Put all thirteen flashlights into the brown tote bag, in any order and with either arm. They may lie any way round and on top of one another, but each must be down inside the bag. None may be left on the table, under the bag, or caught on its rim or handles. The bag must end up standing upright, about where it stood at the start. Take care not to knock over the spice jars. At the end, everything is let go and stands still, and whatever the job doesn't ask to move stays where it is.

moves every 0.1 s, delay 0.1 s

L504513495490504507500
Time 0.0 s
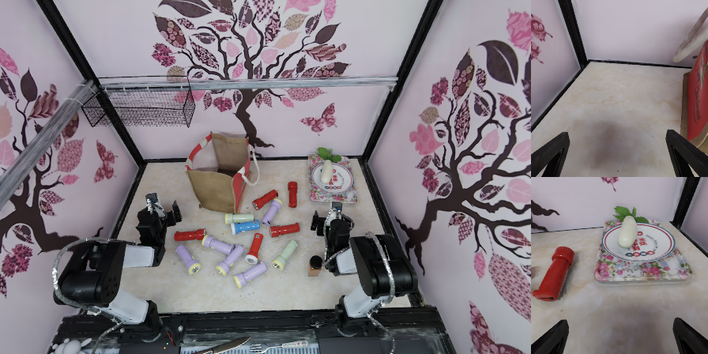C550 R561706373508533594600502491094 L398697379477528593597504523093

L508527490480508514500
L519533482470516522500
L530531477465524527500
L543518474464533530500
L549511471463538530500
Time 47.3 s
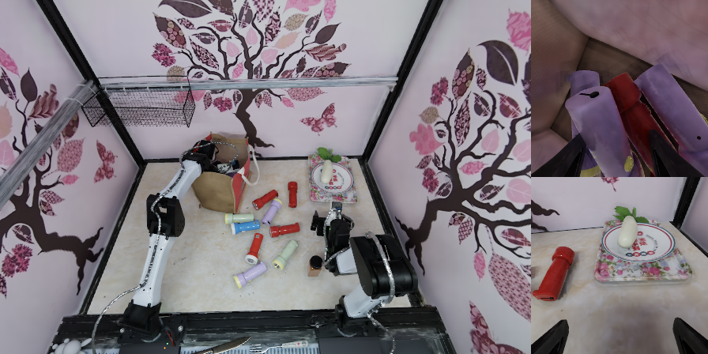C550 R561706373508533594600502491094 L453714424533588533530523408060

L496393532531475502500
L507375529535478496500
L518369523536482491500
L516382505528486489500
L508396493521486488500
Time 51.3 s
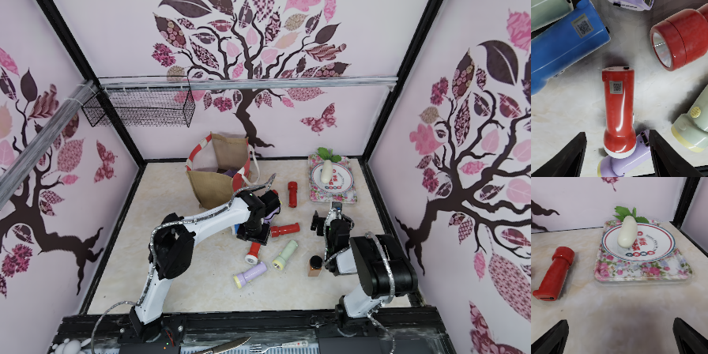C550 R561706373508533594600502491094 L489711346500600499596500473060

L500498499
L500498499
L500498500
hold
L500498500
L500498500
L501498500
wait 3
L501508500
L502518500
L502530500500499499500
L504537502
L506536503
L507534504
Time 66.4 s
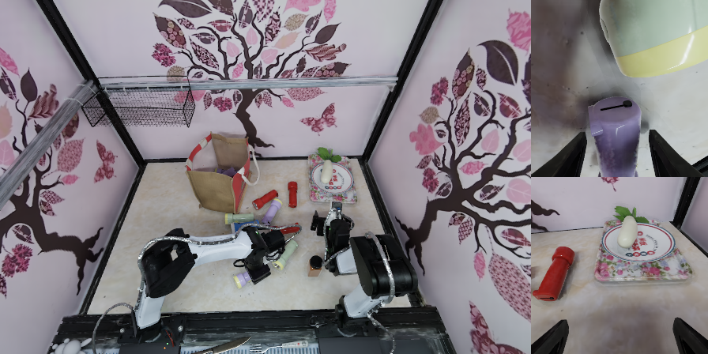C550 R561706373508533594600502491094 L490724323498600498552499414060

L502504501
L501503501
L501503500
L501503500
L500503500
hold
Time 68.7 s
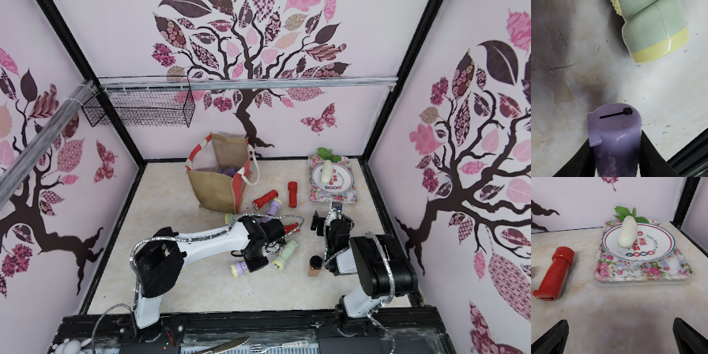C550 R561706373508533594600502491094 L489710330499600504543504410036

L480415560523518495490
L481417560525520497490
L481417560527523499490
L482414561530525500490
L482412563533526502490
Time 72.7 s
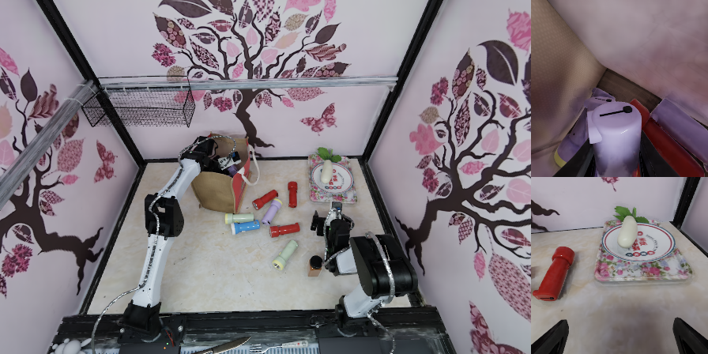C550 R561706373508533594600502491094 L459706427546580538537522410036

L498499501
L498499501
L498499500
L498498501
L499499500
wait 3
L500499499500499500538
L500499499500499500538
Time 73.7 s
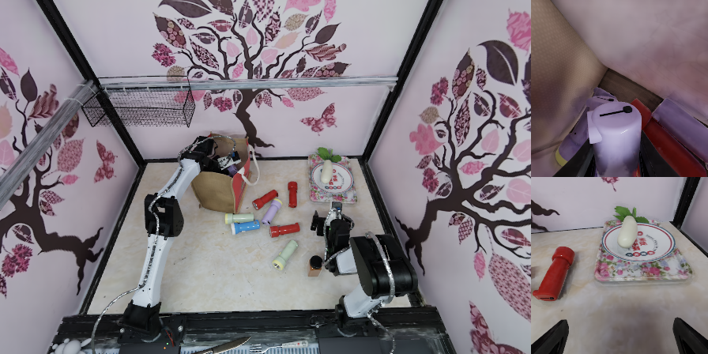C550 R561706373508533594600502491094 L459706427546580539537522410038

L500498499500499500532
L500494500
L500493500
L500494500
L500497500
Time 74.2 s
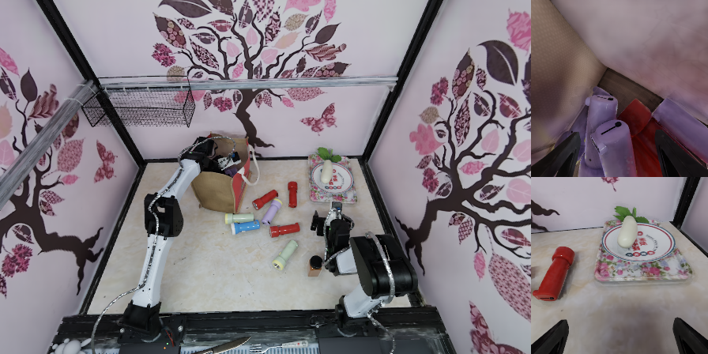C550 R561706373508533594600502491094 L459706427546580539537522410072

L497494500500498501500
L493489500500496502500
L485469506505486504500
L478449512510477506500
L491425511517476504500
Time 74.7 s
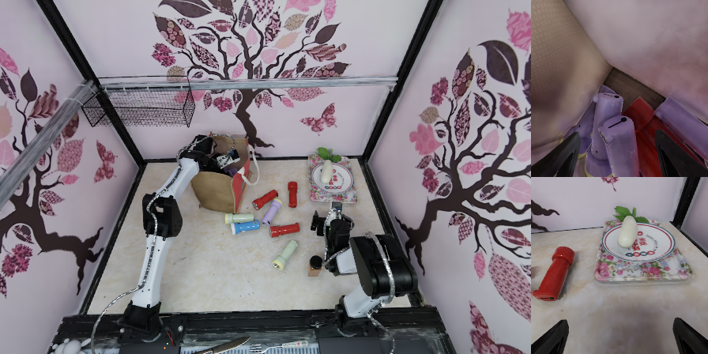C550 R561706373508533594600502491094 L457702427543580543542525413072

L509409511523478501500
L522410504523485497500
L530416498521491494500
L525433488514492494500
L518446481509491494500
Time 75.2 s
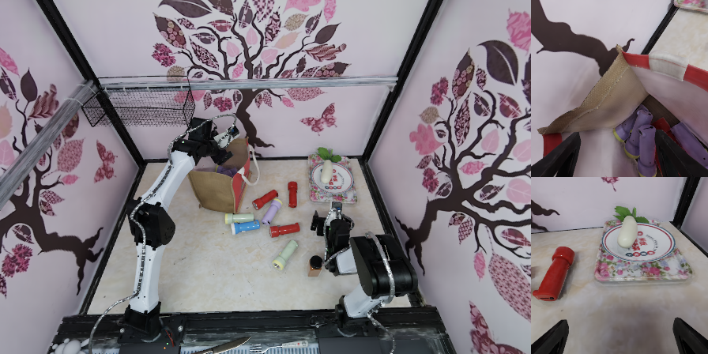C550 R561706373508533594600502491094 L463661427535561571558546433072

L525467468501491497500
L534482458495493498500
L550506449488495499500
L557527444482495500500
L555547445477493499495
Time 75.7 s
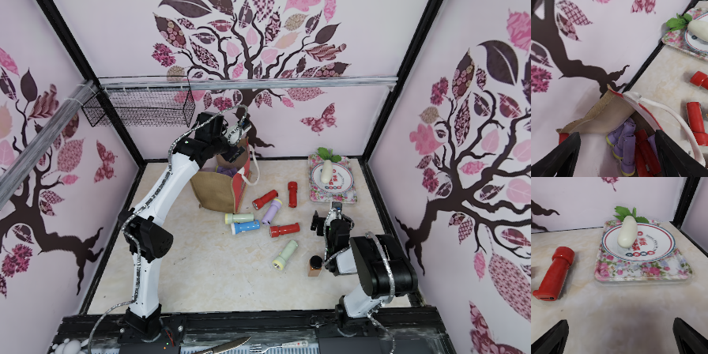C550 R561706373508533594600502491094 L477648412536558573563543435072

L551557447474490498495
L543569452471485497493
L538578456469482496500
L529596466467477497494
L521613473465474499500
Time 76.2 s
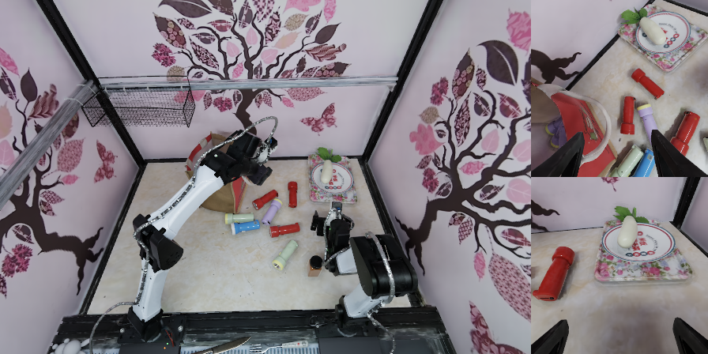C550 R561706373508533594600502491094 L499660390538573557570518431064

L511620480468475503500
L506617483472477505500
L503601488479483507500
L505587493486488506500
L504568496491493506500
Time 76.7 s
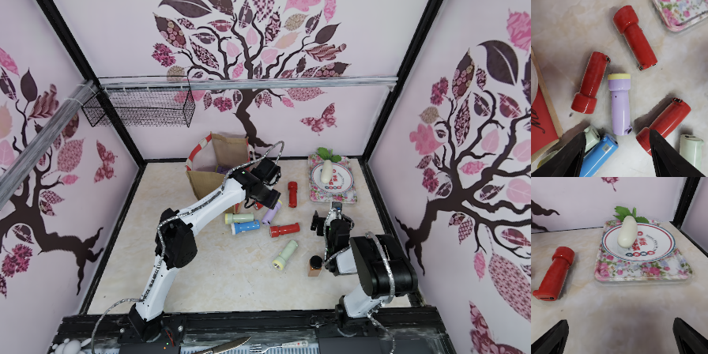C550 R561706373508533594600502491094 L503695382524590537585498448061

L501556496493496506500
L500541498495498505500
L500533497496499505500
L499530497497499505500
L499531497496499505500
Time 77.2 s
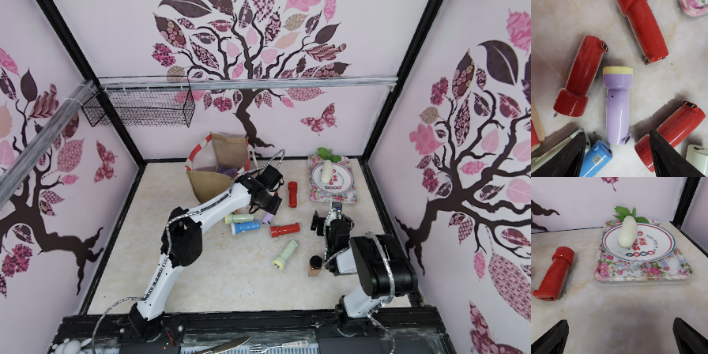C550 R561706373508533594600502491094 L504703382522591534588497452061

L498531496496500505500
L498530496496500505500
L498527496497500505500
L498519497498500504500
L499508499
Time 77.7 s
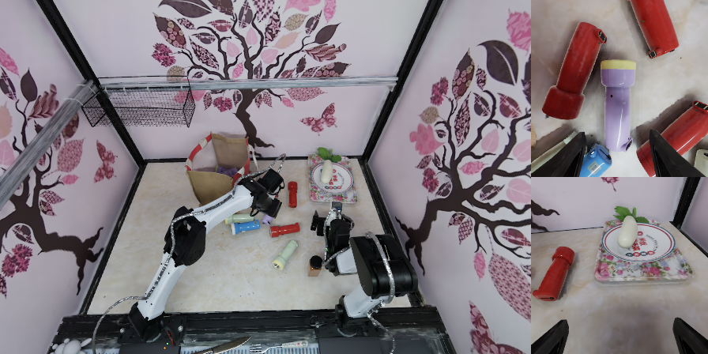C550 R561706373508533594600502491094 L503710381519593531588498452061

hold
L499496502
L499497502
L499497501
L500497501
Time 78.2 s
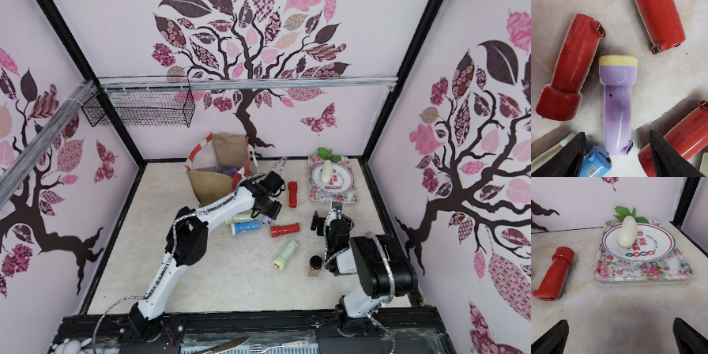C550 R561706373508533594600502491094 L503712381518593531588499452061

L500497501
L500497500
L500497500
L500497500
L500497500
L500497500
L500497500
L500498500
L500498500
L500497500
L500498500
L502507503500501500500
L504516506500503500500
L506527509500503500500
L508540511500504500500
L507545509499504501500
L506542508498503501500
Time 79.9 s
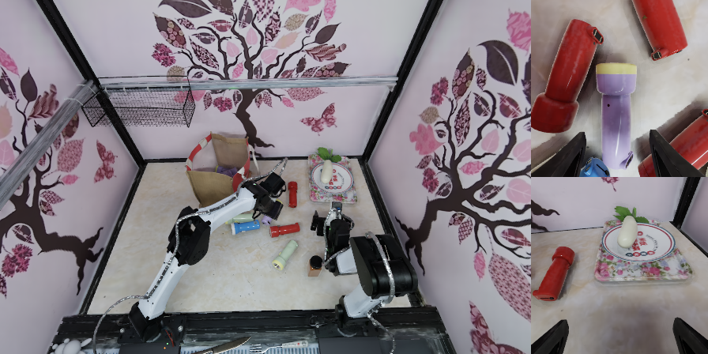C550 R561706373508533594600502491094 L505718383518593532587500451061

L503531505498503500500
L503521504
L502514504
L501514502
L500514501
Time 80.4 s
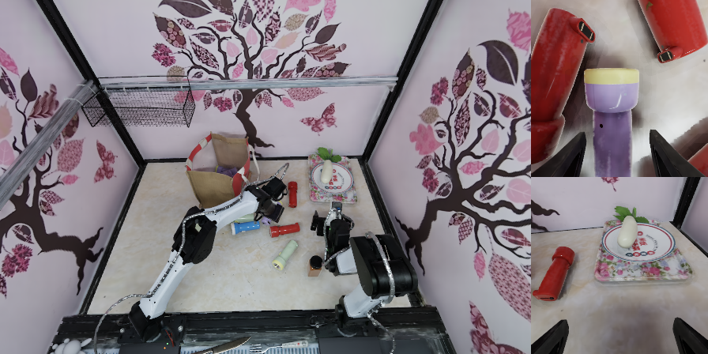C550 R561706373508533594600502491094 L506722384519593532587500451061

L499515501
L499515500498502501500
L499514500
L499510500
L500504500
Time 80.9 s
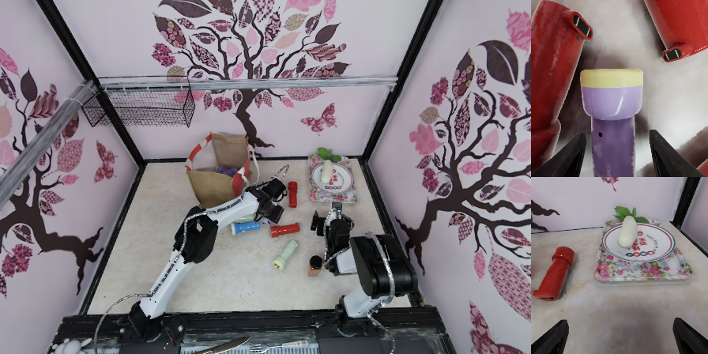C550 R561706373508533594600502491094 L506725384518593531586500450061

hold
L501497501
L500497501
L500497501
L500498501
L500498501
L501498501
L501498501
L501498500
L501498500
L501498500
L501498500
L501498500
L501498500
L501498500
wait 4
L500499500500500500460
L500499500500500500460
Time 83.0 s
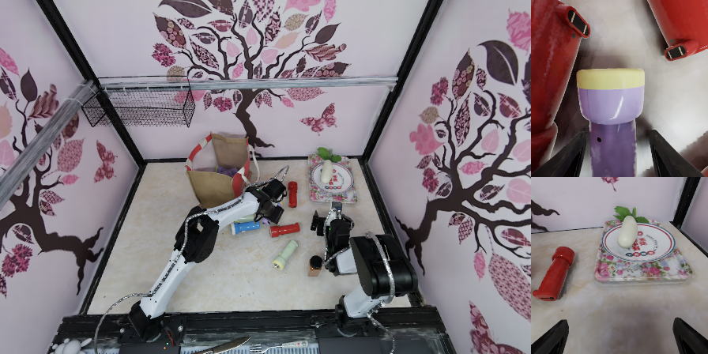C550 R561706373508533594600502491094 L506726385519593531586500449042

L500499500500500500460
L500500500500500500466
L499500500500500500466
L500500500500500500466
L496496495498501502490
L492492491496502504490
L493474492497507505490
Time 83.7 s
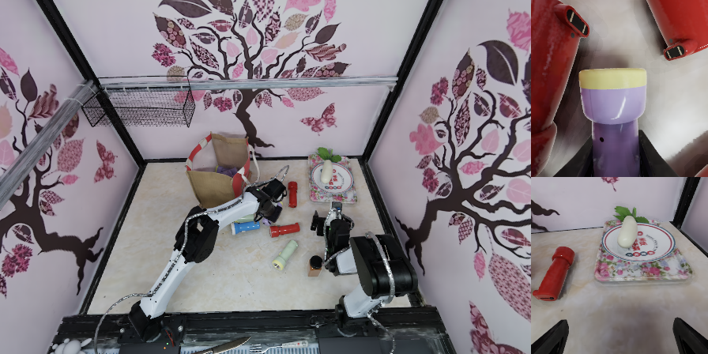C550 R561706373508533594600502491094 L506726384518594530586500449035

L495457495500511505490
L497432501506517502490
L495417504511521500490
L490404505515523499490
L488392509520524498490
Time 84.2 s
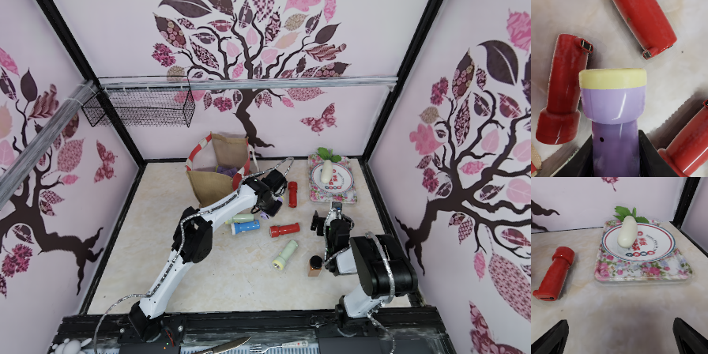C550 R561706373508533594600502491094 L505710384519593530577504437035

L487389513525525497490
L485392515528525498490
L482398520531524500490
L482399527535524501490
L476406534538522503490
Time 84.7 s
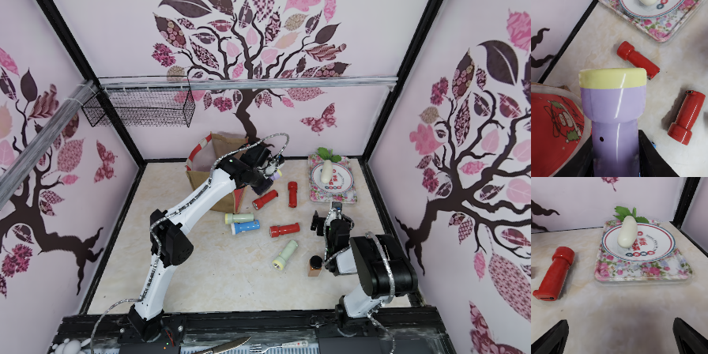C550 R561706373508533594600502491094 L499673390532581549558524422035

L471410539539520504490
L462428546535516505490
L456446551531513505490
L451469555523510504490
L449486555518508502490
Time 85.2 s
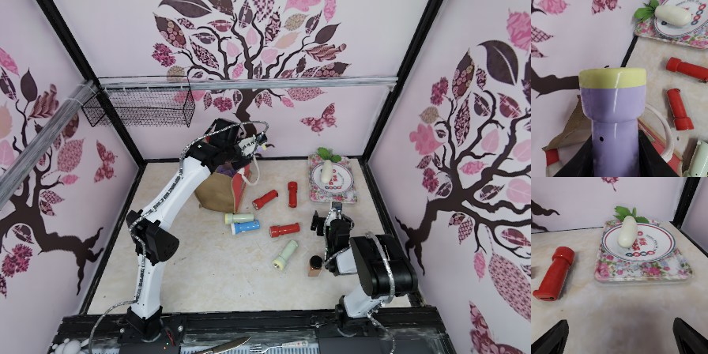C550 R561706373508533594600502491094 L480651410537562569542555428035

L453513550509507502490
L459539547502506503490
L474571532490508503490
L486588518481509501490
L495589499475510498490
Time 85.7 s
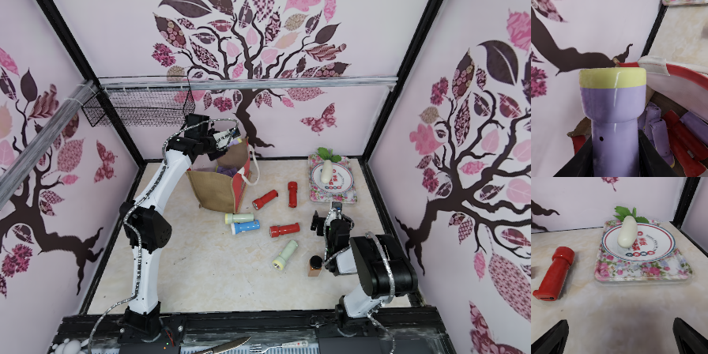C550 R561706373508533594600502491094 L460663425535564568539556427035

L499585485471510495490
L498574480472508493490
L497566481474506493490
L498556485479504493490
L500548489483504494490
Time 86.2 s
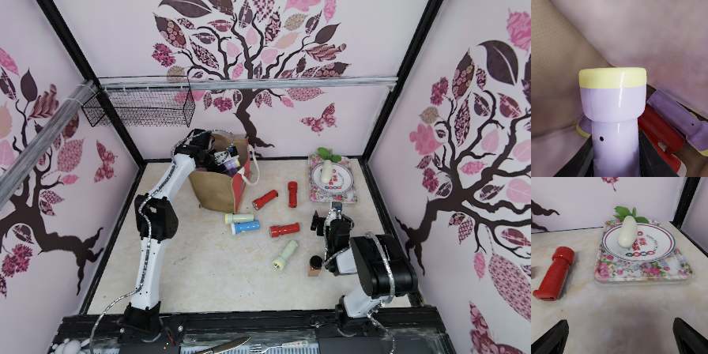C550 R561706373508533594600502491094 L456695422541582541536527411035

L505540492488503496490
L507534496491503496490
L508528496494503497490
L509523496495503497490
L508520495495502498490
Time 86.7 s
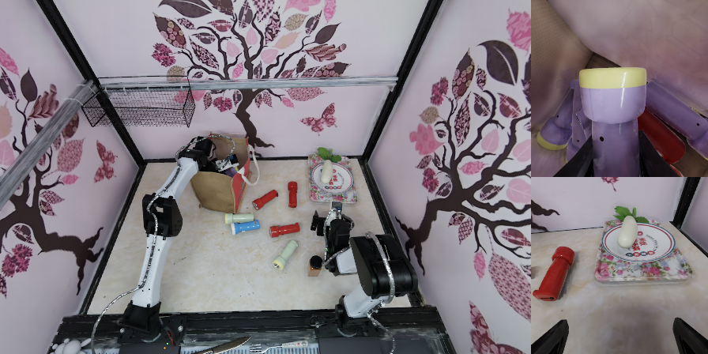C550 R561706373508533594600502491094 L456707421543585531536515408035

L508520495496502498490
L506519495495502498490
L505520495495502498490
L505519495495502498490
L506519494495502498490
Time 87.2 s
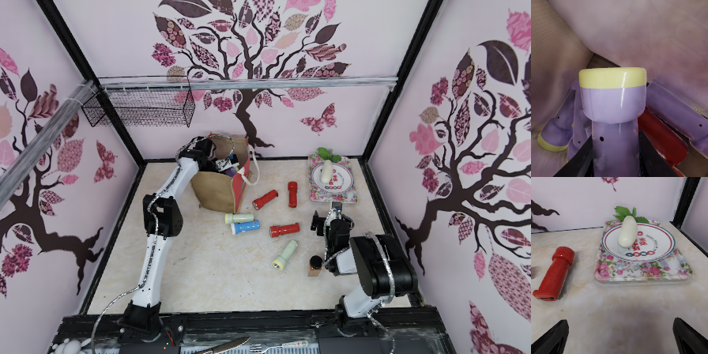C550 R561706373508533594600502491094 L456707422543585531535516408035

L505519494495502498490
L503518495496501499490
L501518495496501500490
L500517496496500501490
L499516494496500501490
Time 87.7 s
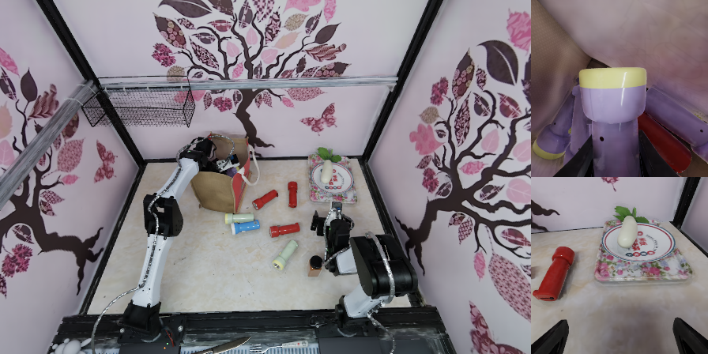C550 R561706373508533594600502491094 L457708422546583530535514407035

L499516494495500502490
L499516494495500502490
L499515494496500502490
L498515494496500502490
L498516493496500502490
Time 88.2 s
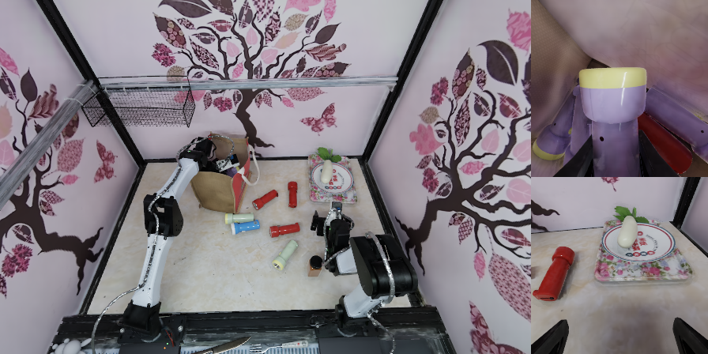C550 R561706373508533594600502491094 L457708422547583530535514407035

L498516493496500502490
L498515493496500503490
L498515493495500503490
L498516493495500503490
L499503494498500503526
